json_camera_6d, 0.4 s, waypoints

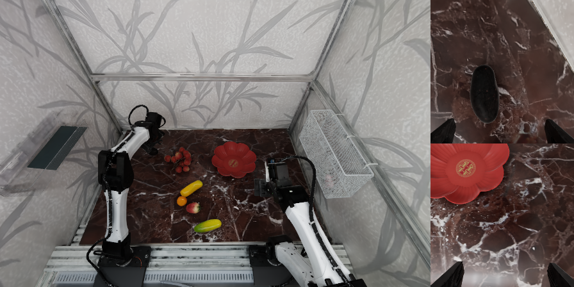R 223 180 782, 1 9 100, 100 -2 -1, 85. L -357 -7 1021, -32 23 92, 53 -76 37, 89. Camera 888, 1 -65 -76
{"right": {"position": [0.223, 0.180, 0.782], "rotation": [-0.014, -0.996, 0.091, 1.000, -0.015, -0.009], "gripper": 0.085}, "left": {"position": [-0.357, -0.007, 1.021], "rotation": [-0.786, -0.605, -0.128, 0.527, -0.764, 0.373], "gripper": 0.089}}

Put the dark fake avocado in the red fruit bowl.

{"right": {"position": [0.223, 0.182, 0.779], "rotation": [0.002, -0.994, 0.109, 1.000, 0.001, -0.002], "gripper": 0.084}, "left": {"position": [-0.357, 0.017, 1.016], "rotation": [-0.835, -0.546, -0.062, 0.448, -0.743, 0.497], "gripper": 0.089}}
